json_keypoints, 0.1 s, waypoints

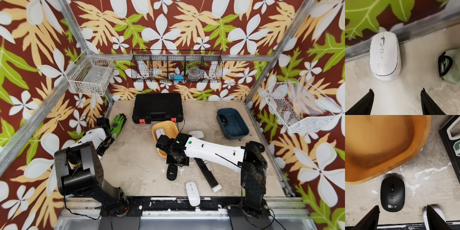R 198 33 97, 11 -1 -99, -11 -99 0, 67. L 283 478 64, 4 46 -89, 94 -31 -12, 63. Camera -46 63 795, 63 0 -78, 0 -100 0
{"right": {"points": [184.7, 33.5, 216.3, 202.9, 75.9, 97.3, 193.4, -10.6, 96.9]}, "left": {"points": [278.5, 422.8, 171.1, 322.0, 464.7, 59.4, 243.8, 490.9, 69.6]}}

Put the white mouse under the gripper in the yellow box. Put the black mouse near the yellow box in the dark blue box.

{"right": {"points": [173.5, 44.7, 219.1, 196.1, 85.1, 100.3, 183.5, -0.1, 100.2]}, "left": {"points": [274.0, 435.3, 177.0, 326.0, 484.3, 72.0, 246.6, 508.3, 76.8]}}
